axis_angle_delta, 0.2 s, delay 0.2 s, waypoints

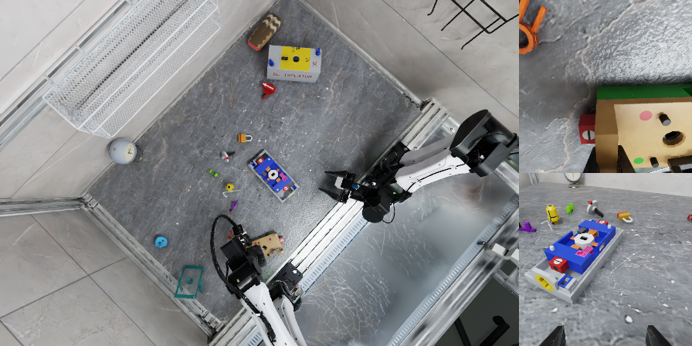R 145 -90 72, 87 37 -32, 39 -92 0, 60. L 162 277 51, -3 2 -100, -44 -90 0, 12. Camera 289 91 928, 5 -5 -100, -73 -68 0

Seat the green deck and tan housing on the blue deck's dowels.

right position: 0.0 0.0 0.0; rotation: -0.76 -0.31 -0.57 0.6; gripper: 6.0
left position: 2.4 -1.2 -0.2; rotation: -0.30 -0.94 0.14 2.2; gripper: 0.5
